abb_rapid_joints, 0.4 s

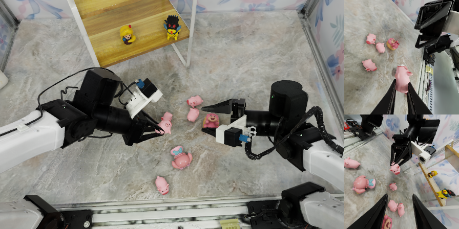R joints 15 61 20 13 -56 -70, 216 -101 150, 25 93 -26, 72 1 69, 49. L joints -35 79 43 -13 41 3, 207 22 124, 0 -82 -57, -81 -34 48, 23. Camera -41 -4 701, 45 -2 -89, -5 -100 0
T_ROB_R: MoveAbsJ [14.9,60.5,19.7,13.1,-56.5,-69.9], vmax, fine, tool0;
T_ROB_R: g_MoveTo 48.9;
T_ROB_L: MoveAbsJ [-35.3,79.2,43.2,-13.4,41.0,2.7], vmax, fine, tool0;
T_ROB_L: g_MoveTo 22.5;

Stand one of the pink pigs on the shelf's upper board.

T_ROB_R: MoveAbsJ [20.6,73.6,25.0,16.5,-62.7,-87.0], vmax, fine, tool0;
T_ROB_R: g_MoveTo 49.0;
T_ROB_L: MoveAbsJ [-35.3,77.7,42.1,-14.9,42.0,3.4], vmax, fine, tool0;
T_ROB_L: g_MoveTo 18.9;
